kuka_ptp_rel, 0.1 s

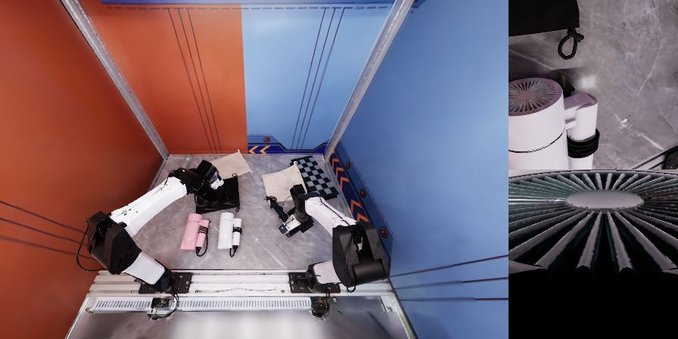R joints 9 87 49 -52 5 -111, 238 -281 33, 3 -9 -100, 86 51 -2, 65. L joints -28 96 82 -62 26 -32, 277 76 155, -1 -49 -87, 2 -87 49, 84. Camera -54 -64 793, 65 0 -76, 0 -100 -1

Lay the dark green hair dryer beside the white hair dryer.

R: PTP_REL {A1 0.31, A2 -0.65, A3 3.00, A4 -3.66, A5 0.07, A6 0.96}
R: GRIP(23.7)
L: GRIP(84.9)
